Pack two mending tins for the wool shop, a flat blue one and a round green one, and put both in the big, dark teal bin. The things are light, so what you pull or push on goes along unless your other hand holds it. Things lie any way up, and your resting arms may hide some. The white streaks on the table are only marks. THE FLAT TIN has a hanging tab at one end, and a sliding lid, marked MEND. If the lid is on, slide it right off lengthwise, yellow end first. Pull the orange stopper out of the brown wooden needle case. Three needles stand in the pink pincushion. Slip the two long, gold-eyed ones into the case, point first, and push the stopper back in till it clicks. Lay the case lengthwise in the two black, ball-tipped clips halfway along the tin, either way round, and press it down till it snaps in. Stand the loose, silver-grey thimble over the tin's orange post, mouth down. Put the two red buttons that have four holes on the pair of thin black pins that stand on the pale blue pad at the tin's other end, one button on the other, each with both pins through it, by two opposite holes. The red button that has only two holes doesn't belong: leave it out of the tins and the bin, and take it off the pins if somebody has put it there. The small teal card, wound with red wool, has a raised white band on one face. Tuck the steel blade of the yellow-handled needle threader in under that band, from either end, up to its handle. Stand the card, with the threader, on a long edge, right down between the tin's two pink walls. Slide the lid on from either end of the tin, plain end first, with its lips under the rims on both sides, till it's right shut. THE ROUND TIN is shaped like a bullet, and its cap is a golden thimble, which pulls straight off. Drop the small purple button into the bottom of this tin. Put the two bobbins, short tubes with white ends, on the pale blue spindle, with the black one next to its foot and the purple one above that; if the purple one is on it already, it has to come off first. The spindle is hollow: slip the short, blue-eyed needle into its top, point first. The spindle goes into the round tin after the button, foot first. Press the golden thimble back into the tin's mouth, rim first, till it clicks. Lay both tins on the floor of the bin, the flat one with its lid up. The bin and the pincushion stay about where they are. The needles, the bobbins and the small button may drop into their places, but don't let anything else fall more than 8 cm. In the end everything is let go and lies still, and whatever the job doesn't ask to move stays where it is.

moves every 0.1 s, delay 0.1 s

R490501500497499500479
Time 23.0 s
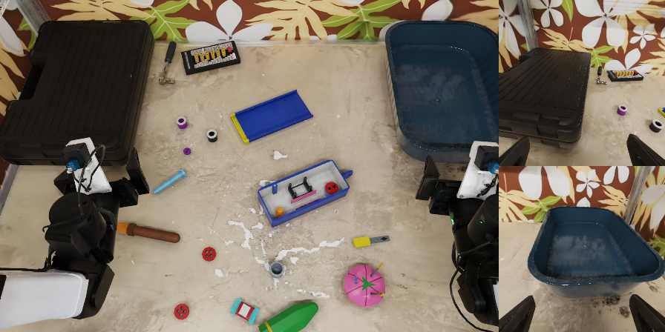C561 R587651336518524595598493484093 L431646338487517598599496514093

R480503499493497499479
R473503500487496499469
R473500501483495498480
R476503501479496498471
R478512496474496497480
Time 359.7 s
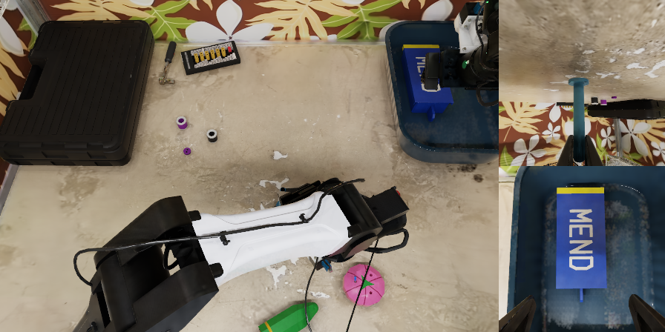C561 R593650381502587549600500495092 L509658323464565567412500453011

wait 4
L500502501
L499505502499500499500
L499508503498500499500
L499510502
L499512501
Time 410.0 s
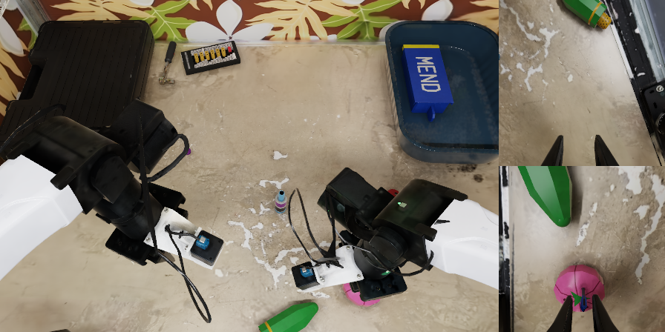C561 R538662286495600493478505597019 L468639292525596488457500410030

R502503502
R502503501
R501502501499500499481
R500501500499499499481
R500500500499499499495
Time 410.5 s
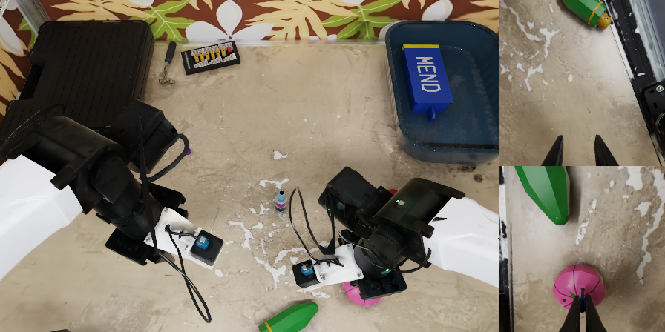C561 R538663287496600492479506598005 L468639292525596488457500410030

hold
hold
hold
hold
hold
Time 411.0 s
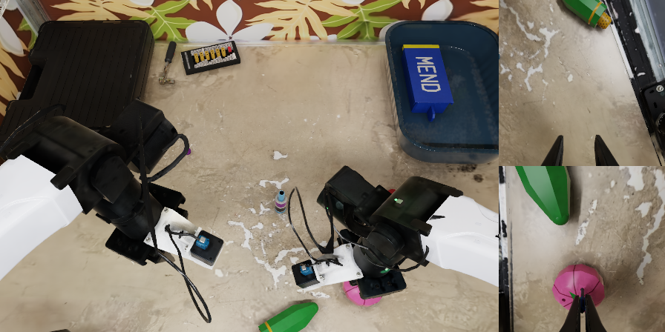C561 R538663287496600492478507597005 L468639292525596488457500410030

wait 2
R499494499
R497488499
R496481499
R495476500
R495475499
R495474497
R496474496
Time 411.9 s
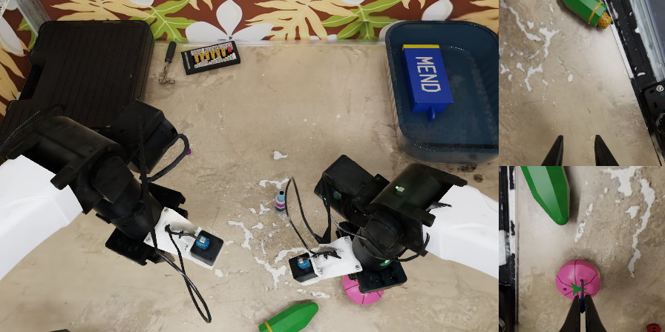C561 R537656288496600492478507597005 L468639292525596488457500410030

R496474496
R490472506500501502496
R484469516501502503496
R477474525501503505496
R475481528500503506496
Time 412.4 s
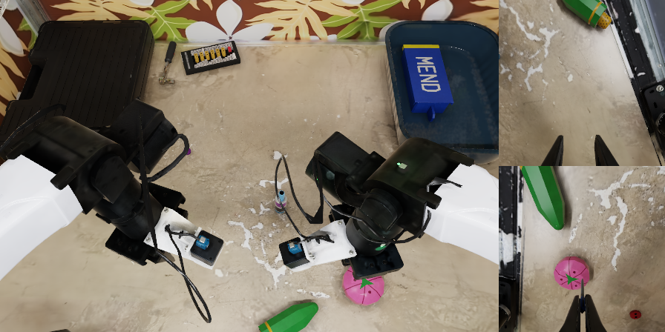C561 R530646295494600494479504598005 L468639292525596488457500410030

R476486529499503507496
R482489519498502506496
R480488519499501507496
R477487521499500508496
R471486529500501509496
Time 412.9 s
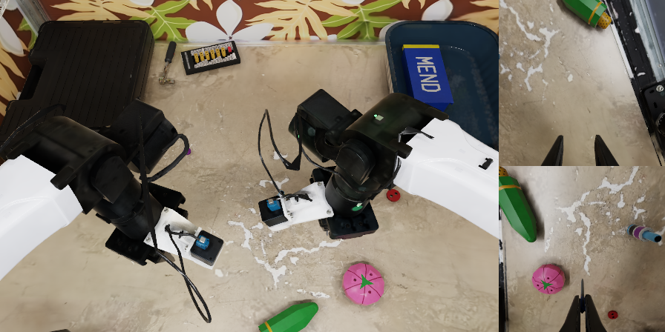C561 R523643307488599495482502598005 L468639292525596488457500410030

R477490521499501508496
R478490520499501508496
R477489520499500508496
R473488525500501509496
R477490521500500508496
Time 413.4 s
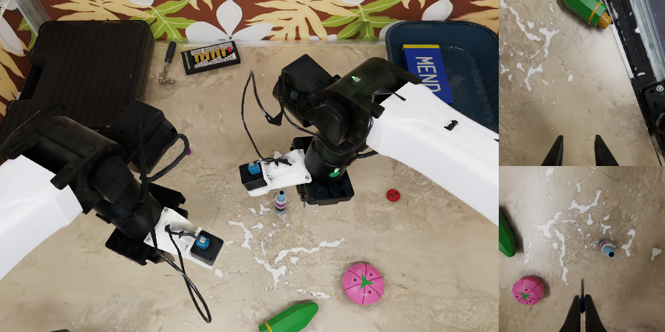C561 R514641319482598497484500599005 L468639292525596488457500410030

R481494515499500507496
R484495511499500506496
R485496510499500506496
R488497507499500505496
R491499504499500505496
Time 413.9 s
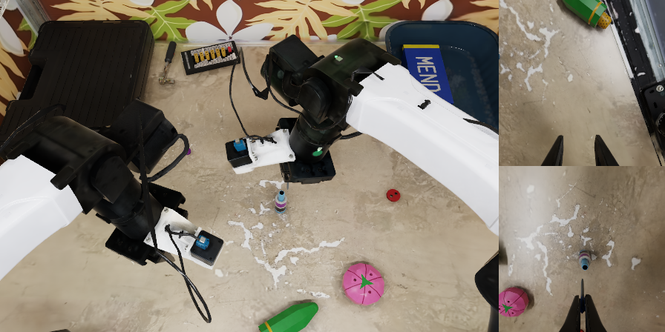C561 R510642324479598497484500599005 L468639292525596488457500410030

R493501501499500504496
R493502500499500504496
R493504500499500504496
R494505499499500504496
R494505499499500504496
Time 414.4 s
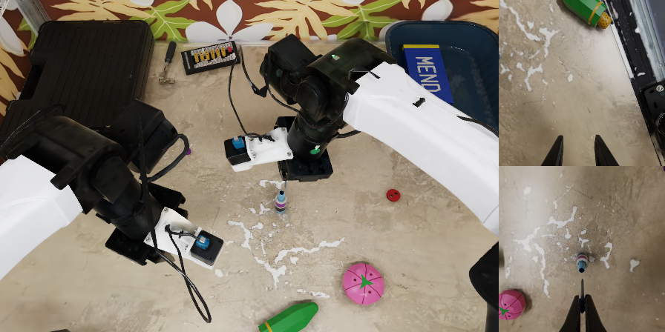C561 R510643324478598497484500599005 L468639292525596488457500410030

R494503499500500504496
R494501500500500504496
R494500500500500504496
R494499500500500504496
R494499499500500504496
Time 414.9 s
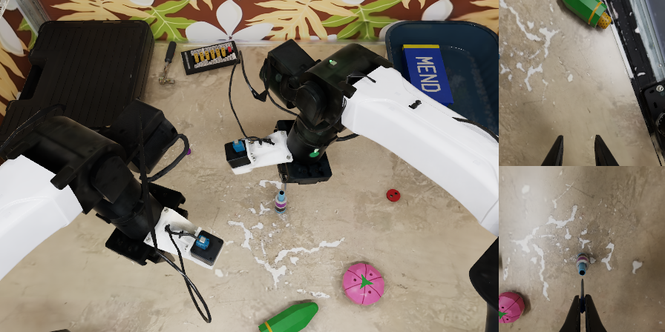C561 R510645324478598497484500599005 L468639292525596488457500410030

R495499499499500504496
R495499499499500504496
R495498499500500504496
R495498499500500503496
R497498499
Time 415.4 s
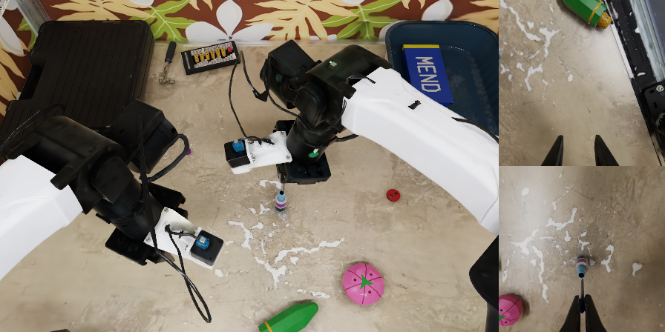C561 R509646324477597496484500599005 L468639292525596488457500410030

R497496499
R498496499
R500496499
R500496499
R501497500
R501497500
R501497500
R500497499
R500497499
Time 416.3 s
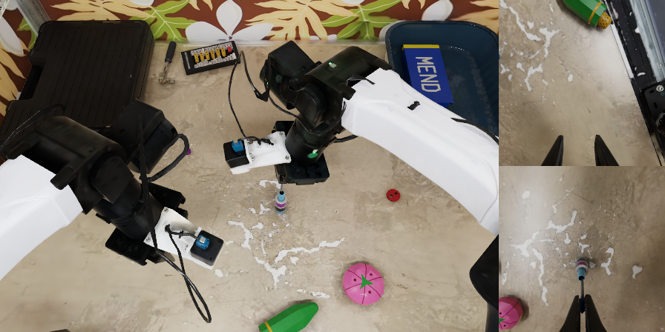C561 R509645324475597496484500599005 L468639292525596488457500410030

R501498500
hold
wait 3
R502502500
R502502500
R502502500
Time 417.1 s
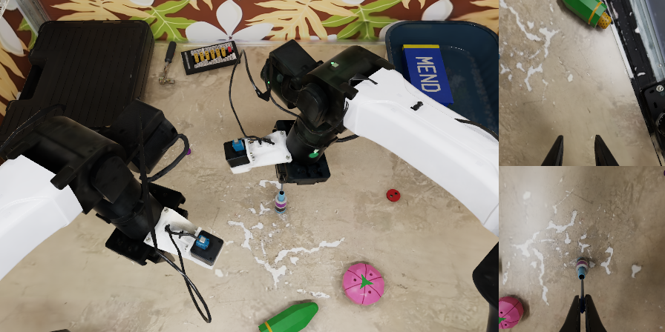C561 R509645324475597496484500599005 L468639292525596488457500410030

hold
hold
R500499502
R500499502
hold
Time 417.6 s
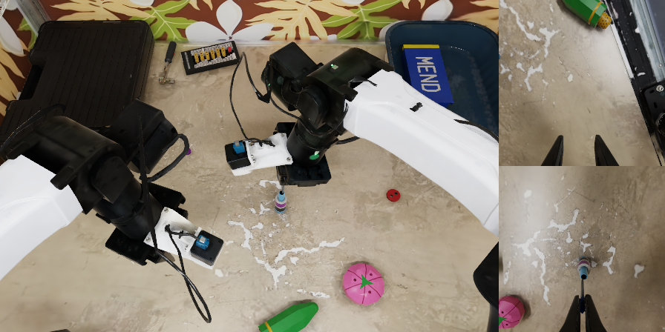C561 R509645324475597496484500599005 L468639292525596488457500410030

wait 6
R500501500
hold
R500502501
hold
R500502501
R500503501
R500503500
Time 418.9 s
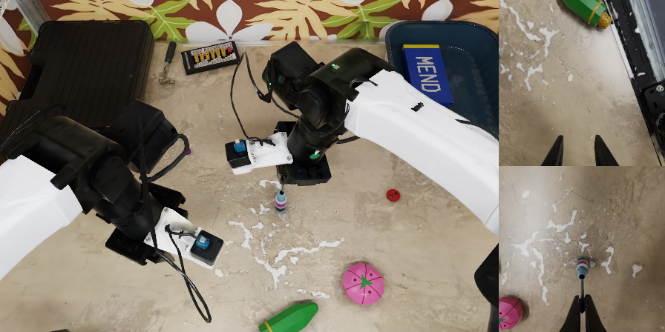C561 R509645324475597497485500599005 L468639292525596488457500410030

R499504500
R499504500
R499503501
R499503501
R499503500
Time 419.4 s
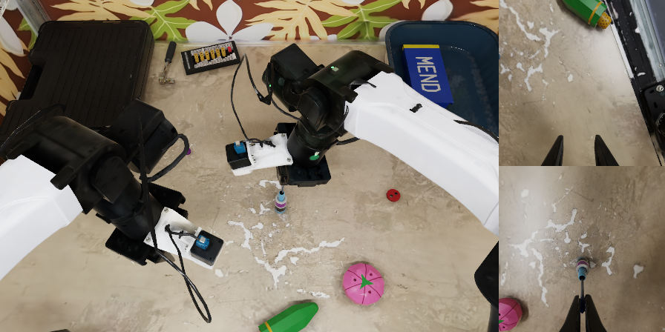C561 R509646324475597497485499599005 L468639292525596488457500410030

R500505500
R500506500
R500507500
R499506501
R499504501
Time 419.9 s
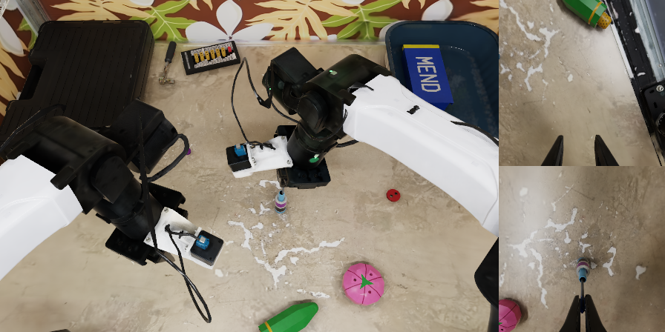C561 R510649324475597496485500599005 L468639292525596488457500410030

R499501502
hold
hold
hold
R498506499500499499496 L488500500
R497511498500498498496 L475501500
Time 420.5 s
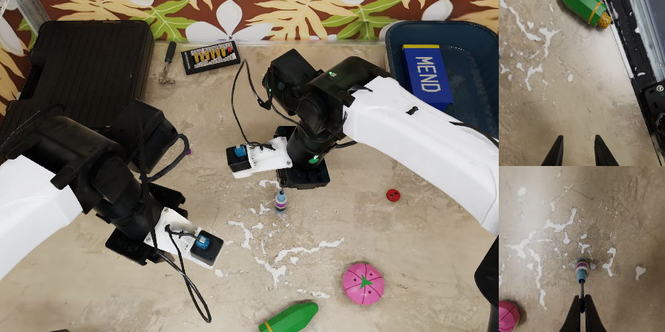C561 R509649324475597497485499599005 L466639293525596488458500409030

R497516498500498497496 L465501498
R498519499500499495496 L461501493500503500500
R498517500500499496496 L474501489499505500500
R497515499499499496496 L487502489499506500500
R498515498499499496496 L496503489498507501500
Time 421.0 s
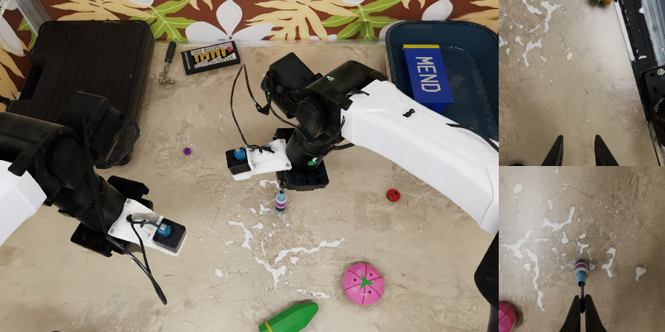C561 R509650325476597498484498599005 L456638295526596490461501408030

R499514498498499496496 L498503490498505501500
R498514498498499497514 L498503490498504501500
R498514497498499497509 L499503491498503501500
R499512498498499497505 L499502492
R500508498 L500500495
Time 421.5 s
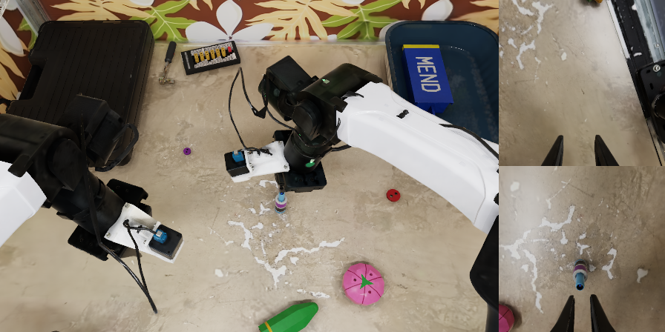C561 R509653324478597497483499599013 L455639293525596488458499409030

R501504499 L500500497
hold
hold
hold
hold
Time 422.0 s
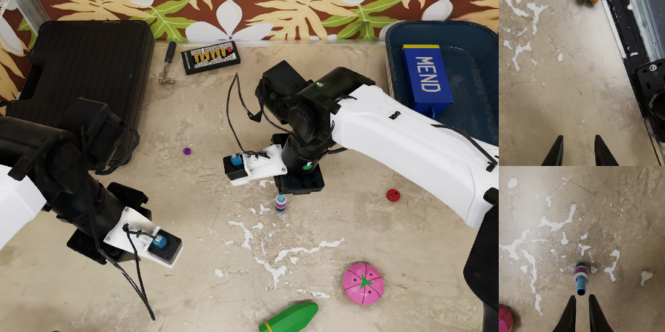C561 R509654324479598496483500599013 L455639292524596488457499410030

R501489499
R501479499
R501477487501499499514
R500478476501497499514
R503488461501495497536
R504491455502494497529
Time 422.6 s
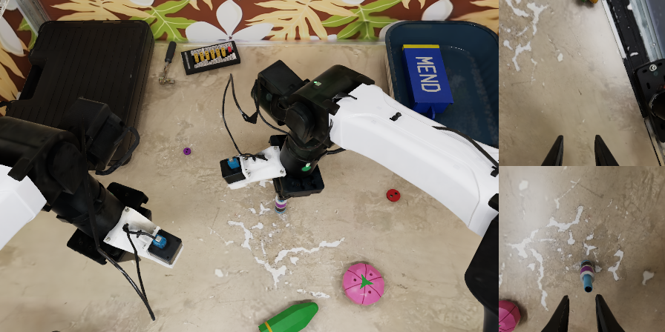C561 R509652316483598494477502597047 L455639292524596488457499410030

R505493455504494497515
R502492474505497499500
R500494477506497500500
R499496475506497500500
R501499465506495498500
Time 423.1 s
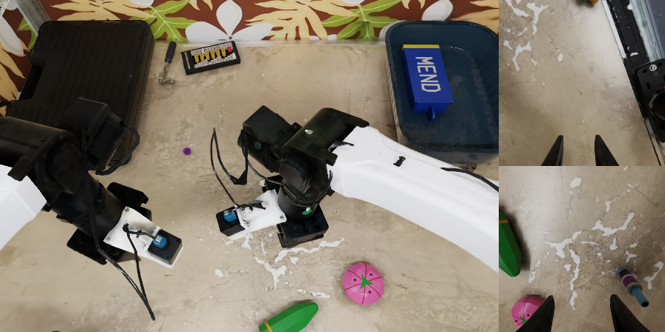C561 R510654302490599494469503595054 L455639292524596488457499410030

R498495475505496500500
R498495476505497501500
R499498475505497500500
R501500466505496499500
R498497474505497500500
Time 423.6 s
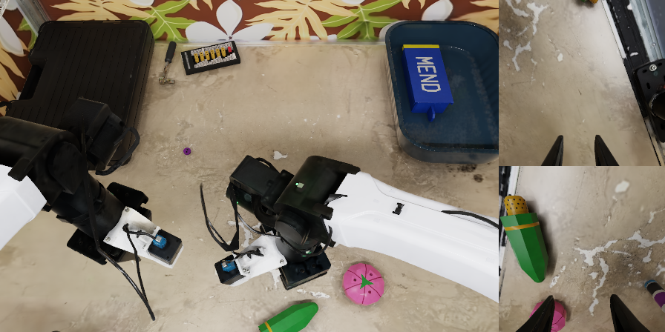C561 R510657287496600495459503591054 L455639292524596488457499410030

R498496476505498501500
R499497480505499501500
R500498478504498500500
R498498477503498501500
R498497483503499501500
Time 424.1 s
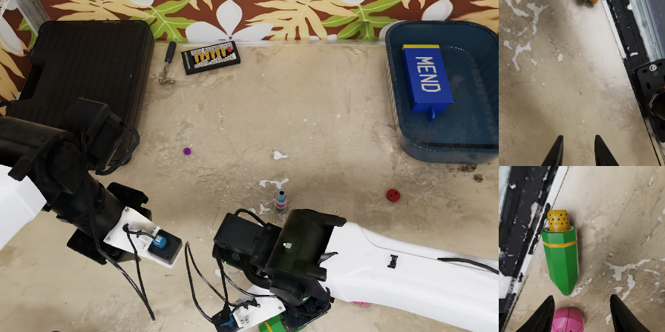C561 R510659276501600497452503587054 L455639292524596488457499410030

R499498489503501502500
R499497493503502503500
R499498495503502503500
R498497495502502503500
R497497495502502504500
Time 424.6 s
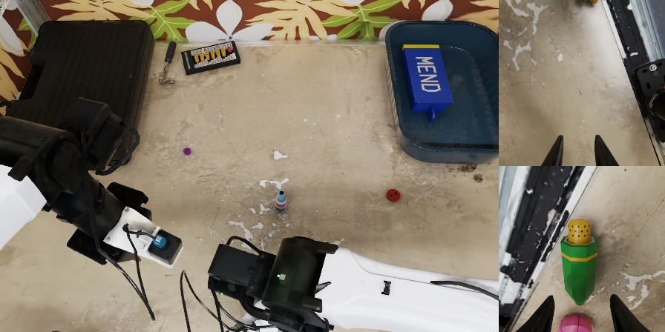C561 R510662271503600499450503587054 L455639292524596488457499410030

R497498495502502504500
R497498496502501503500
R496495498502501504500
R496493500502502504500
R498493501502502504500
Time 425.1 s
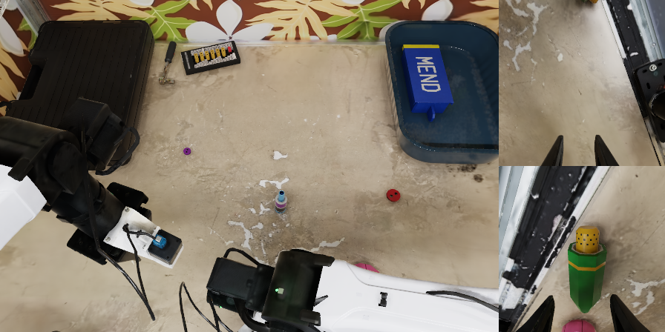C561 R510663269503600499450502586054 L455639292524596488457499410030

R498493501501502503500
R498493501501502503500
R498492501501502503500
R498493501501502503500
R498495501
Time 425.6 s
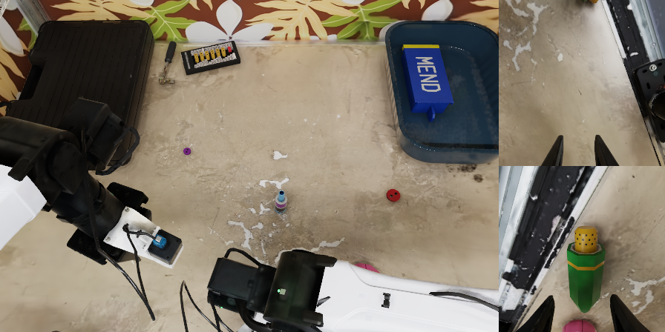C561 R510662269501600500451500587054 L455639292524596488457499410030

R499498501
hold
hold
hold
R499509501
R499516501
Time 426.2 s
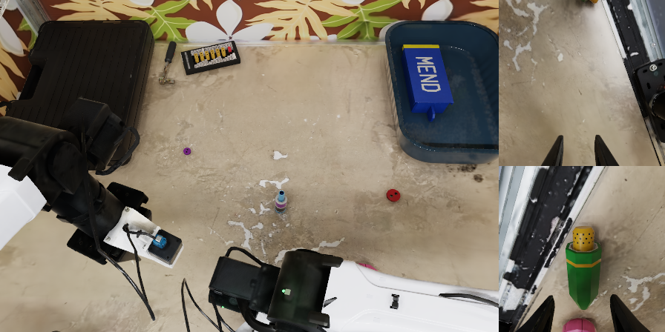C561 R509662270500600500451500587054 L455639292524596488457499410030

R500518501
R500519501
R499518502
R500519502
R501516501
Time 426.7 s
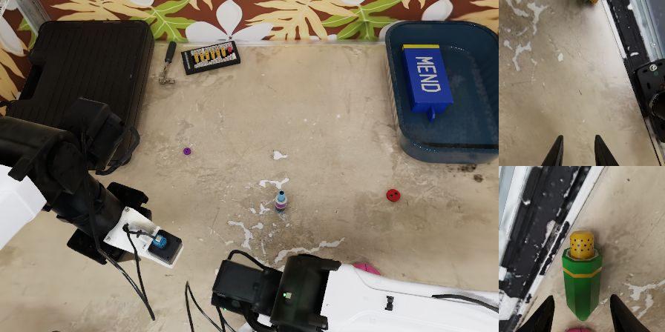C561 R509666270498600501451498587054 L455639292524596488457499410030

R501515501
R501515501
R502517501
R502518501
R502515501
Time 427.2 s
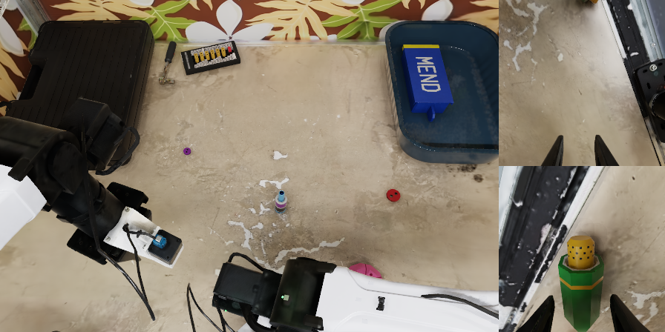C561 R509670270498600501451498587054 L455639292524596488457499410030

R502511501
R502509501
R503508501
R504508501
R504508500
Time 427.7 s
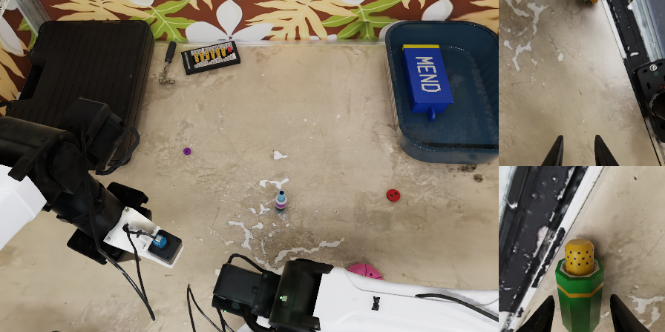C561 R508670270498600501451498587054 L455639292524596488457499410030

R503507500500499497474
R502505500500499498474
R501502500500499500487
R501501500500499500491
R501501500500499500491
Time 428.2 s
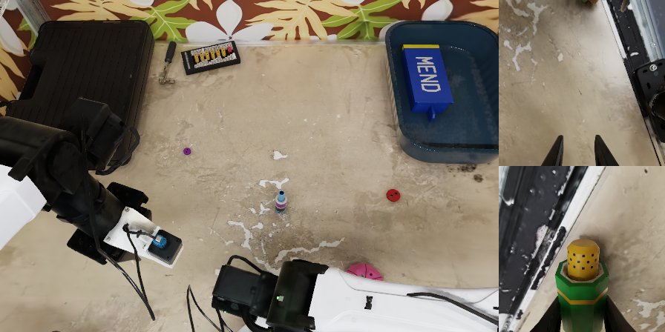C561 R509672270500600501451499587039 L455639292524596488457499410030

R501501500500499500491
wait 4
R503488499500501501490 L510498503498498498504
R505474499501502502490 L520497506497495496500
R509467498502507507490 L532495510493490492507
R512460497503513513490 L540491516491485488505
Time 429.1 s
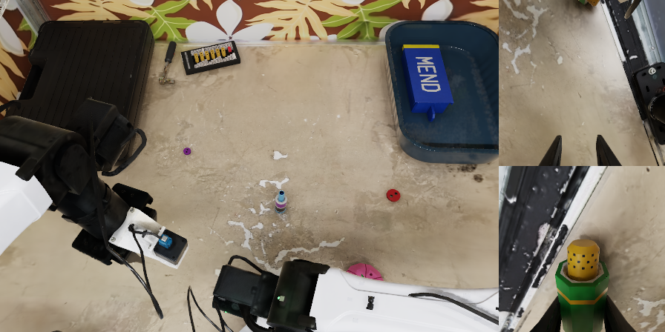C561 R510669270499600501451498587039 L459639292525596485459496409035

R514461496504518518490 L545488518490481485500
R511466496504520520490 L547487518489480484500
R506469498505521521490 L549487517488479483500
R502470500505522522490 L549487518487479483500
R498468504505522524490 L550487519487479483500
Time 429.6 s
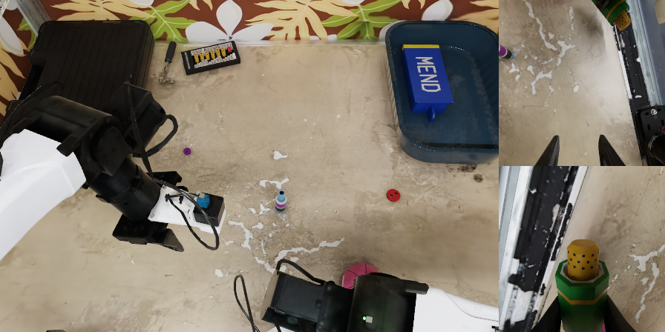C561 R519658267479597511473484595039 L476637297544587479481486403038

R496467508505523525490 L550486519488479482500
R490469516505523525490 L542493515491484485500
R485471522505524525490 L533501512494488488500
R480476525505523526490 L522503508496493492500
R477478528505523527490 L513504505497496495500
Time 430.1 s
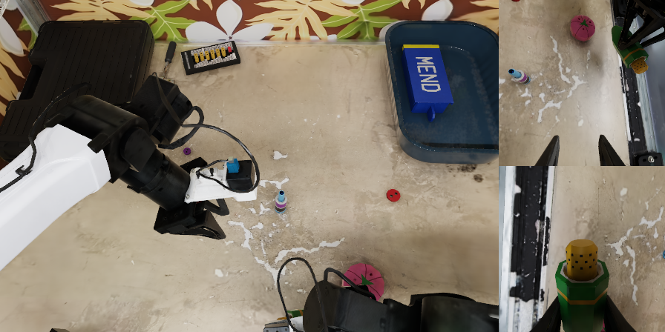C561 R519653271463590523498475597039 L487637300556580480495479402038

R474478528506523528490 L509500505498498496500
R470477529507523529490 L507499504499499496500
R468476528507523531490 L506500503498500496500
R467474528507523532490 L506500502499500497500
R466474528507523532490 L504501502
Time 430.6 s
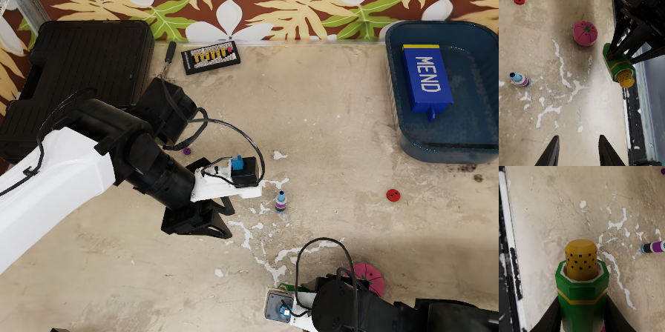C561 R515655279452579539527471592039 L488637301558579480496478403038

R466474529507523532490 L503500502
R465475527508523533490 L501500500
R466475526508523534490 L500500500
R465474525508523535490
R465472525508524536490
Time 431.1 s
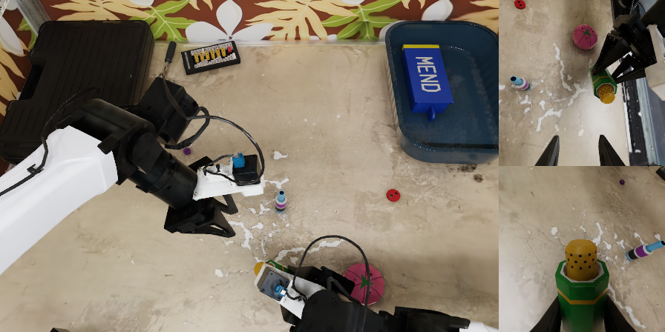C561 R508659287448564557553472580039 L489637301559578480496478403038

R465471523508524537490
R466471522508524537490
R469472521508523537490
R472471519508522536490
R475468516507519533490
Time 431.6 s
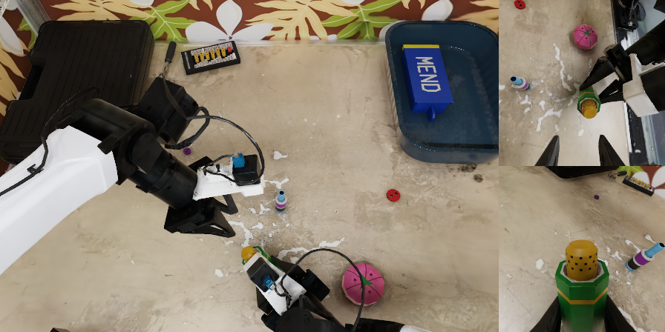C561 R500662293451545575576480562039 L489637301559578480496478403038

R476470513505514528490
R478473511503510523490
R480476509502508520490
R481478508502507518490
R481479507502506517490
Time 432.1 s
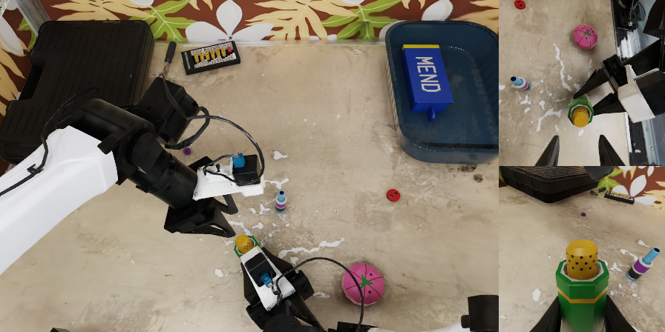C561 R495661296454535582584488553039 L489637301559578480496478403038

R481481507502506516490
R484482505501505515490
R486482504501503513490
R489483502500502512490
R489483502500502511490
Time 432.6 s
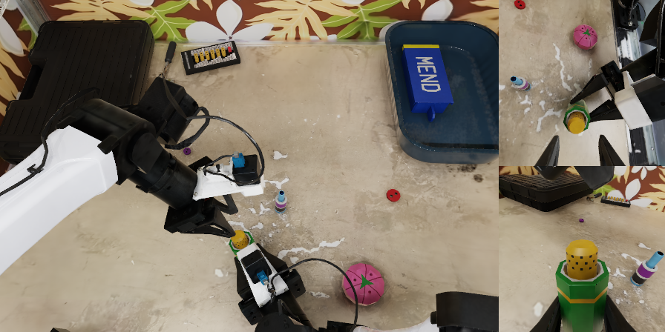C561 R493661297455531584586492550039 L489637301559578480496478403038

R489483502500502511490
R489483502500502511490
R491484502500502509490
R494488501501501507490
R498493500501501504490
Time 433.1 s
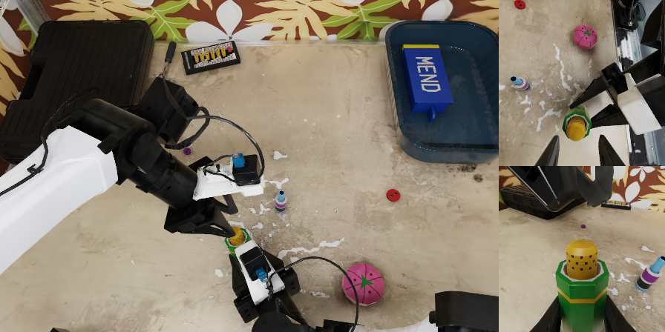C561 R491658298454528584588498548039 L489637301559578480496478403038

R499496500
hold
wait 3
L500506500499499499500
L500511500498499498500
L499515499497499498500
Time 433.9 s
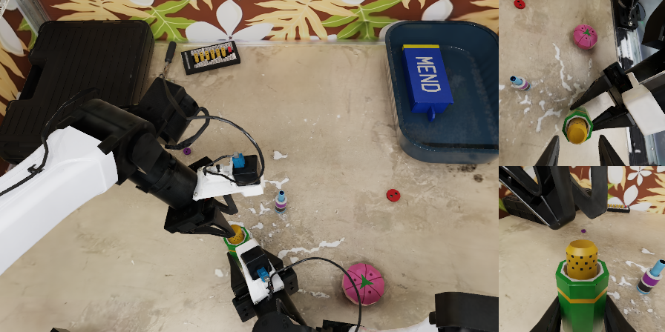C561 R491656298454526585588500548039 L489639300559578479496477403038

L500512500498499498500
L502508500499499497500
L504506499500500497500
L504506498500500497500
L505506497
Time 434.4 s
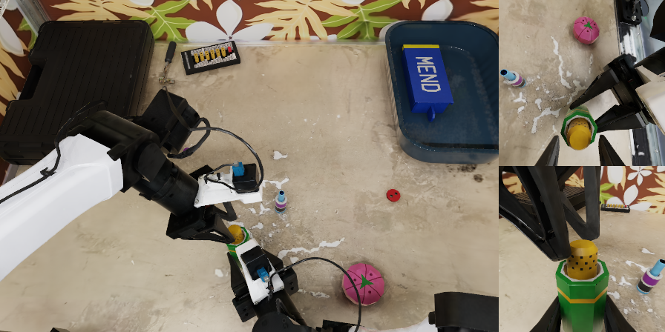C561 R491656298454526585588500548039 L488643300559578479496476403038

L505505497
L504502497
L504499498
L504498497
L504497497
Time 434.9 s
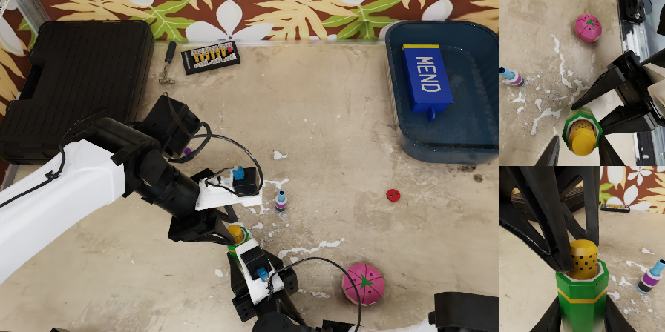C561 R490656298454526585588500548039 L488645301560578480497477403038

L504498496
L504498496
L503498496499500498475
L502497498499500498475
L501497499500500499487
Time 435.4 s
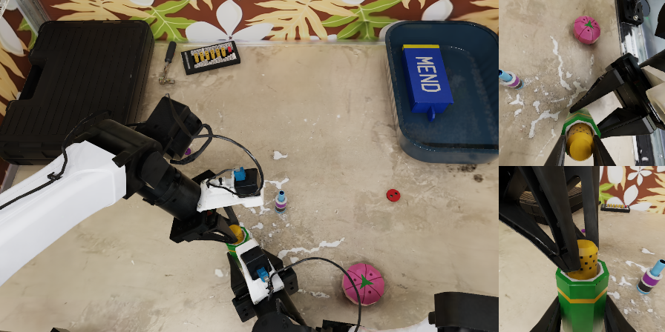C561 R490657298454526585588500548039 L489645300560577478497475403023

L500497500500500499491
L500497500500500499491
L500497500500500499491
L500497500
L501498500
L501497500
L501498501
L500498500
L501498500
L501498500
L501498500
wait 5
L499494502
L498489504
L498483505
L498480506
R502503499 L497479506
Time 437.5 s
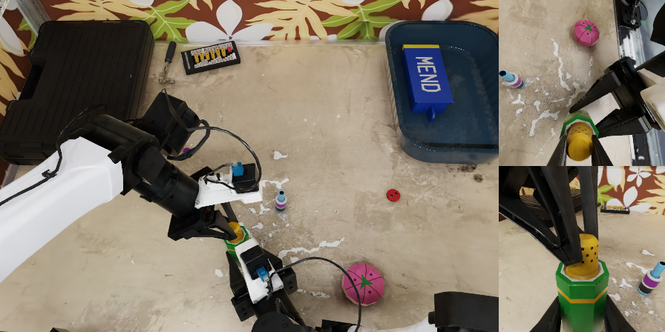C561 R490656298454525585588500548039 L490640301563575479497475403023

R501502499 L494482505
L491492503500500504490
L492500501500500505490
L492507500500500506490
L492507501501501506490
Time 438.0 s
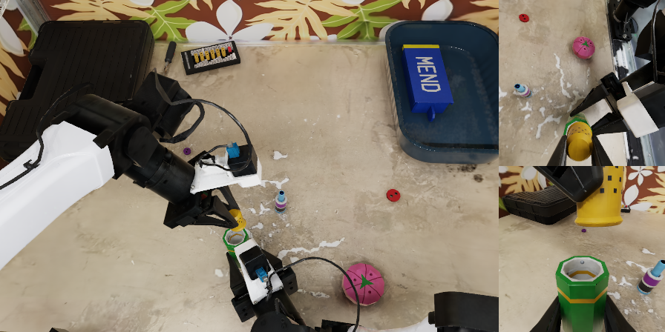C561 R490657298454526585588500548039 L490634302565573478496475403023

L493507502501501506490
L493507503501501505490
L494507504502500505490
L494507504502500505490
L496506504501500504490
